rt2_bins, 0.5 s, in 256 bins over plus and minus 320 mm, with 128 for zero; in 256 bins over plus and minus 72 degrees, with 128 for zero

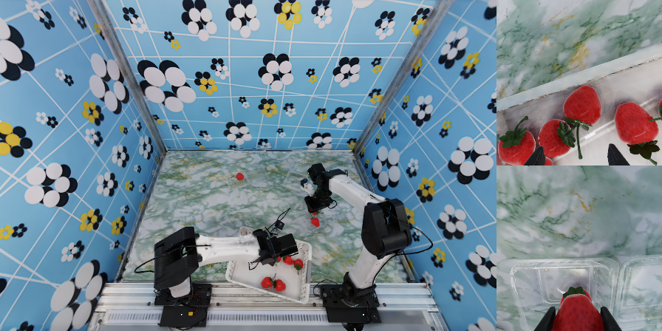R 321 -224 74, 1 0 -100, 41 -91 1, 35. L 152 2 73, 39 -7 -92, -51 -85 -15, 51. Camera -108 68 900, 64 0 -77, 1 -100 0

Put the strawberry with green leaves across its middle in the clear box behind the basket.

0 127 128 117 128 128 128 177 135 127 113 125 128 125 116
